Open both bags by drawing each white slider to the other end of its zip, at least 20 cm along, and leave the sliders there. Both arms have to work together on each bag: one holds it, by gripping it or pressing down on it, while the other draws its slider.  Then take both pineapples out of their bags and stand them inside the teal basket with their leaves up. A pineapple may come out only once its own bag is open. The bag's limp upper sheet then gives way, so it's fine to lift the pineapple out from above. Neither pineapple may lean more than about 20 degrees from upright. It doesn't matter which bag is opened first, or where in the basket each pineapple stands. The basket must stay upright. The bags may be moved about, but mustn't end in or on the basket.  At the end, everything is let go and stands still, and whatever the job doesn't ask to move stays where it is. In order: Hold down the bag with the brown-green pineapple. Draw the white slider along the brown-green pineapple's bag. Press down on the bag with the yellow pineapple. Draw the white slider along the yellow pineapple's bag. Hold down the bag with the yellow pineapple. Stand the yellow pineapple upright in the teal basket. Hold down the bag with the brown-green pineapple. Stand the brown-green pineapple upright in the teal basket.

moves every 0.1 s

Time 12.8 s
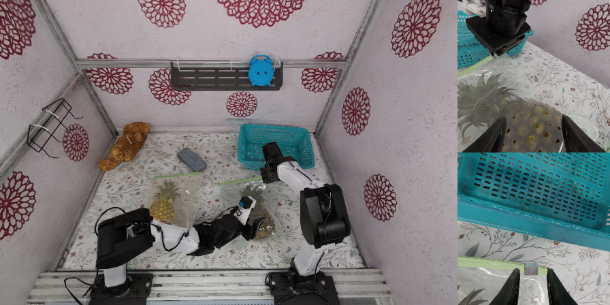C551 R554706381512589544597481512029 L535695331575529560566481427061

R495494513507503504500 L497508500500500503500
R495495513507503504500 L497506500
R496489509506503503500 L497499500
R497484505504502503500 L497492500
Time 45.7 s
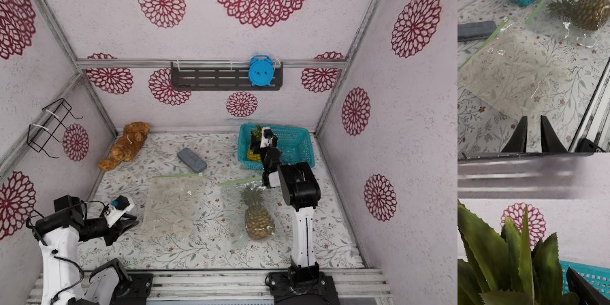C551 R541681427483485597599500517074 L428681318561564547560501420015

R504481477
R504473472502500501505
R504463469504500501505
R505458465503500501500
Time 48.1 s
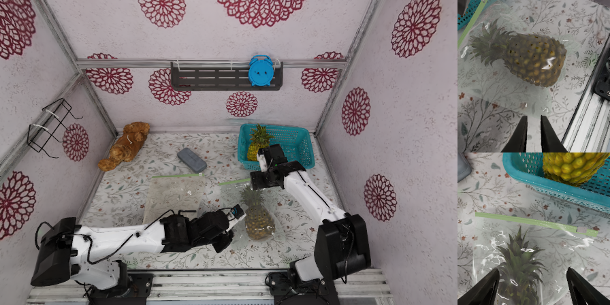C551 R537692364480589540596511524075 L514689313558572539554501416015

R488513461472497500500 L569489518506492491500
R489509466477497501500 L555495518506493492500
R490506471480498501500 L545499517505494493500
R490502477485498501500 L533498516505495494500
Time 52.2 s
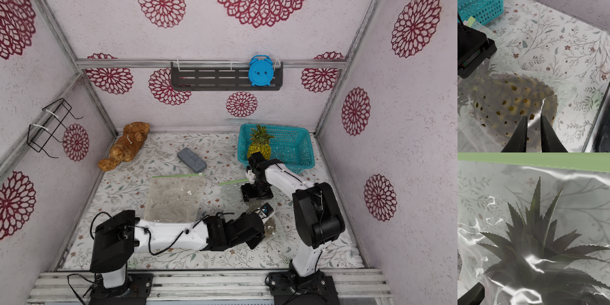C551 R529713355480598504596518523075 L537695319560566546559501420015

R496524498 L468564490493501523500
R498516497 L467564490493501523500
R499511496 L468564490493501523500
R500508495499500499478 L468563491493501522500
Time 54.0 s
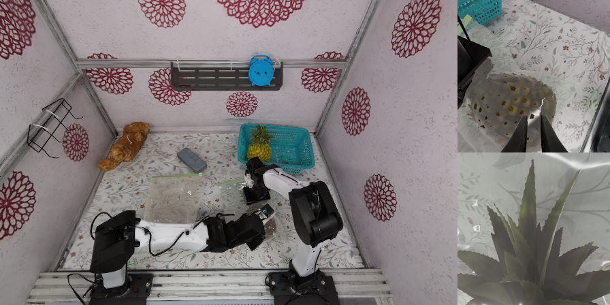C551 R528718355480598508596517523040 L537695318561565545559501419015

R494465522523500506490 L467562493493501523500
R492458529525500507490 L466562495493500523500
R491454534526500507490 L466561495493500523500
R492453534525500506490 L466562495493500523500
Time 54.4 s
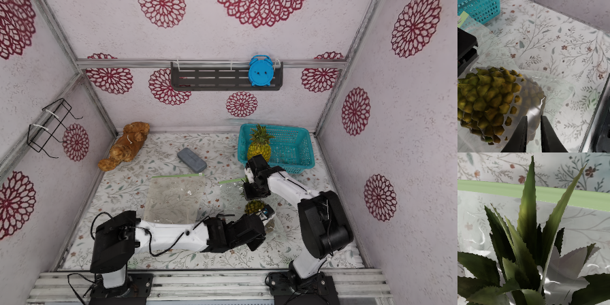C551 R527711360476594524595518526040 L538695318561565545558501419015

R493450531525500506490 L466561495493500523500
R493446529526499506490 L466561495493500523500
R493439527528499507490 L468556496494500521500
R493434526529499507490 L471550497494500519500
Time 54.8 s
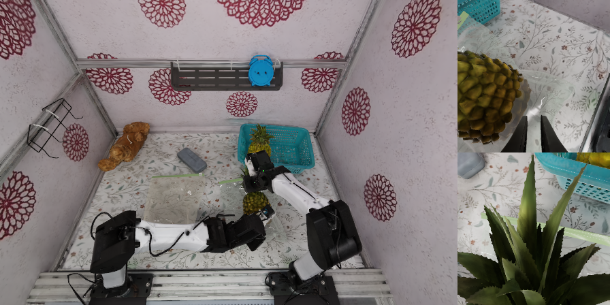C551 R525698367471585544594517529040 L538695318561565545558501419015

R494430523529499507490 L475539499495499516500
R494429521529499506490 L480528501496499512500
R495432519527499506490 L486516503498499509500
R495434519525500506490 L490504504499498506500
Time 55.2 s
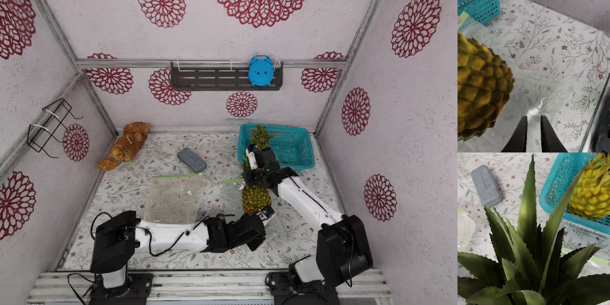C551 R524685371468574559593515533040 L538695318561565545558501419015

R496442517522500505490 L492498505499498504500
R496446516520500505490 L494491506500498501500
R496452513517499504490 L490487505
R496456512515499504490 L486483505501499499500
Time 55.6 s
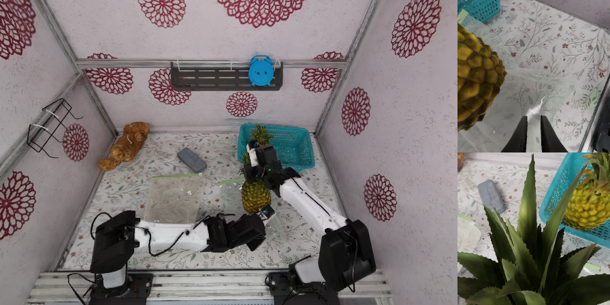C551 R524680372467570564593514534040 L537695318560567544558502419015

R496459511514499504490 L474480503
R497461510514500504490 L465476502
R497462509513500504490 L456472499
R497462509513500504490 L453470499
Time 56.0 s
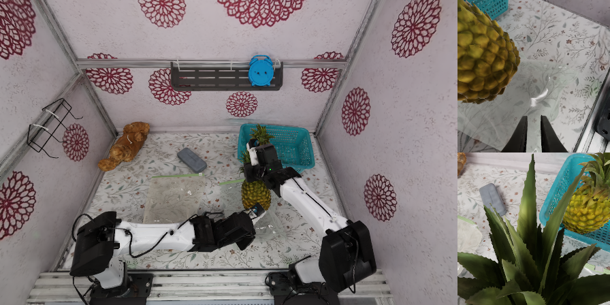C551 R524677373466567566593513534040 L527691317560566545559502419015

R497466508512500503490 L455474498
R498477506508500502490 L459478498
R499491503504500501490 L468485499
L474491499
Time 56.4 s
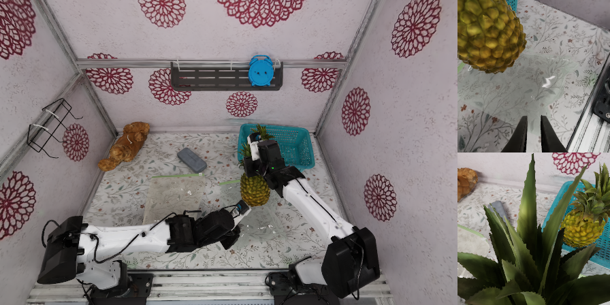C551 R523669375464559572593513536040 L517685316561565545559501419015

R500504500 L483495501
R500505499 L489496501
R500505499 L493496502
R500505499 L493495502
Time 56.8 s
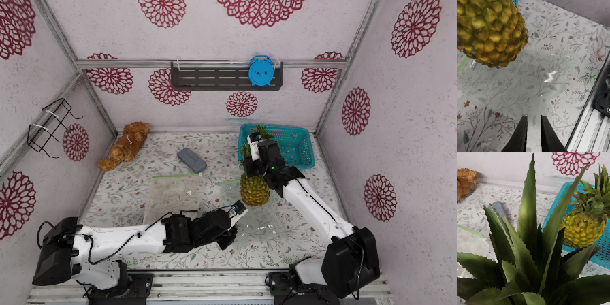C551 R523669375464559572593512536040 L514685316560566545559501419015

R500505499 L494494502
R500505499 L494495502
R500505499 L495495502
R501505499 L496496501
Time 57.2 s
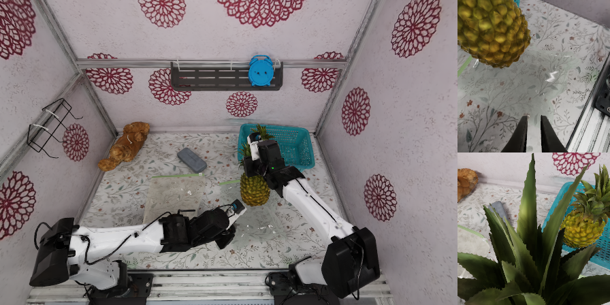C551 R523669375464559572593512536040 L513684316560566545559501419015

R501505500 L498498501
R501505500
R501505499
R501504500
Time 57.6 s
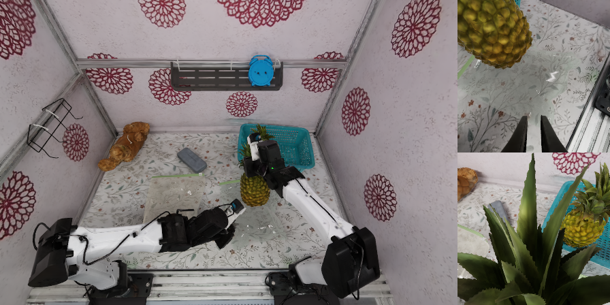C551 R523669375464560572593512536040 L512683316560565546559502419015

R500503500
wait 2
R505498502501501500490
R511494503503502500490
R520487505507504500490
R528480507511506500490
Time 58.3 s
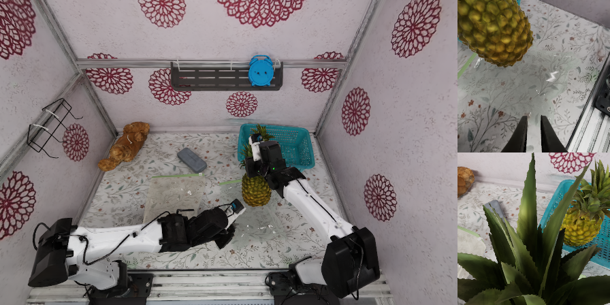C551 R525670376466560573593512534040 L512683316560565546559502419015

R538467509516509500490
R544456511521510500490
R553448514525513500490
R559445516528514499490
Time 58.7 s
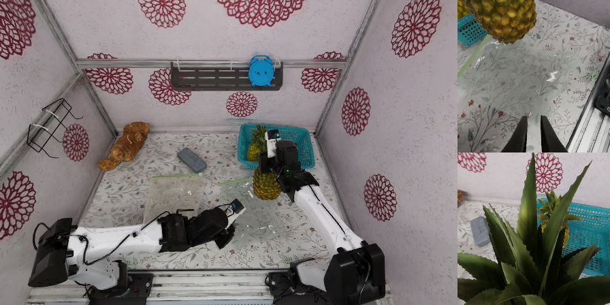C551 R541662380476546585597507524040 L512683316560565546559502419015

R560445516528514498490
R558444516528514498490
R551447519527512498490
R545451521526510498490
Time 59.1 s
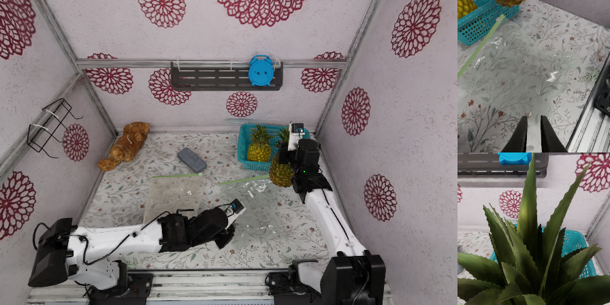C551 R560650386492526596600502508040 L512683316560565546559502419015

R537458529523508498490
R532468536520507499490
R527476546518505499490
R525472552519505499490
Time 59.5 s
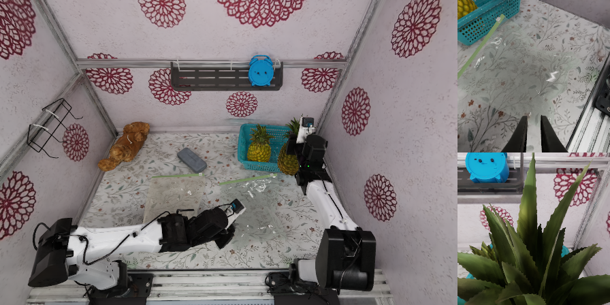C551 R570650398501516599600501499040 L512683316560565546559502419015

R523464556521505498490
R522461557522505498490
R520465550520505498490
R520470543518506499490
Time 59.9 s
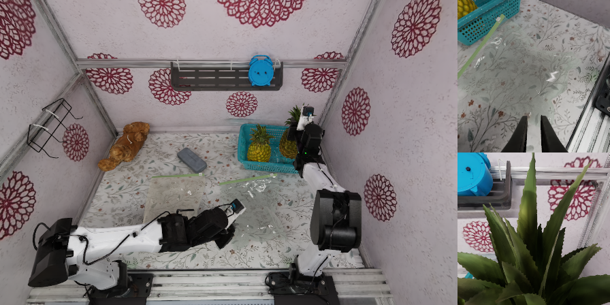C551 R576650417504504600600500496040 L512683316560565546559502419015

R518480532515505499490
R516488525514505499490
R513501516512504499490
R511510511510503499490
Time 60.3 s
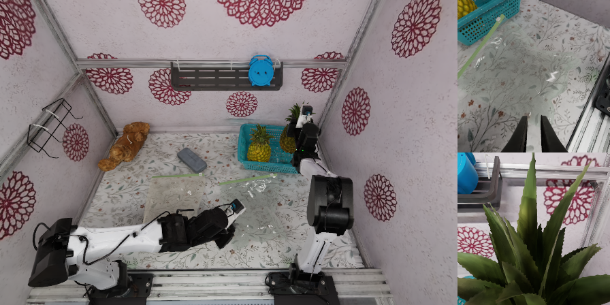C551 R578654425507498600600500493040 L512683316560565546559502419015

R509521506509502499490
R508533501508502499490
R507540499506502500490
R506539499506502500490
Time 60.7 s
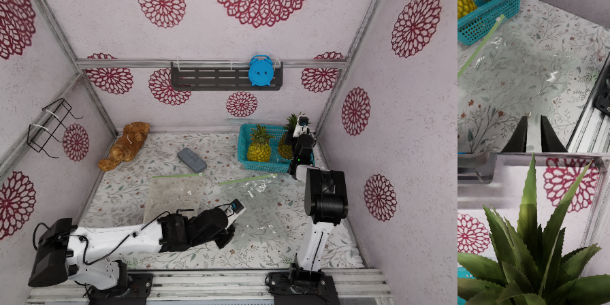C551 R579670426507497600600500493040 L512683316560565546559502419015

R506527499507502499490
R506517499508502499490
R505509499508502499490
R505506498507502499490
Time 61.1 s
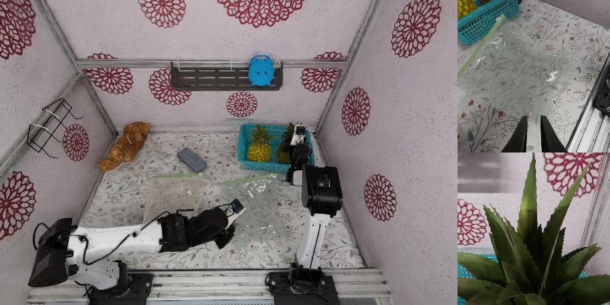C551 R579680426508495600600501492040 L512683316560565546559502419015

R505506498506502499490
R505506498505501499490
R504503499504501499490
R504504499
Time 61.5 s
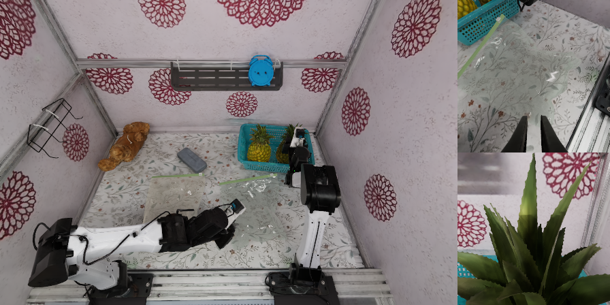C551 R579681426508491599600500492040 L512683316560565546559502419015

R504504499
R504504499
R504505500
R504505500
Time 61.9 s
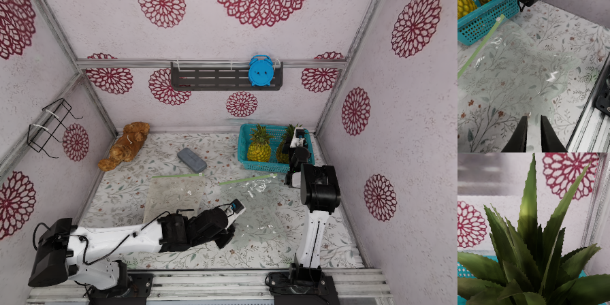C551 R579681426508490599600500492040 L512683316560565546559502419015

R504505500
R504505500
R503505500
R503505500
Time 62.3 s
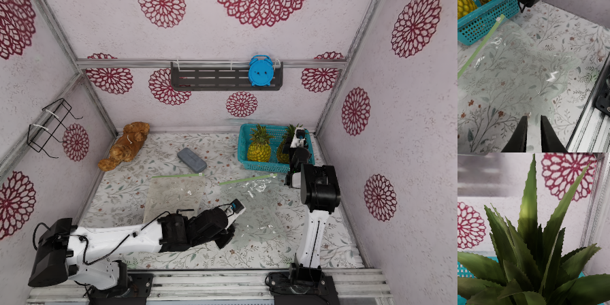C551 R580681426508489599600500492040 L512683316560565546559502419015

R502505500
R501505500
R500505500
R500505500
R500505500
R500505500
R500505500
R500505500
R500504500
R500504500
R500504500
R500504500
R500504500
R500504500
R500504500
R500500500498500501506
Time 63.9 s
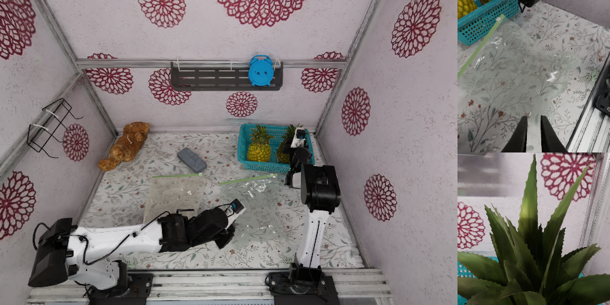C551 R580681426508488599600500491039 L512683316560565546559502419015

R500496500
R500497500498500501537
R500497500498500501536
R500492500501500500521
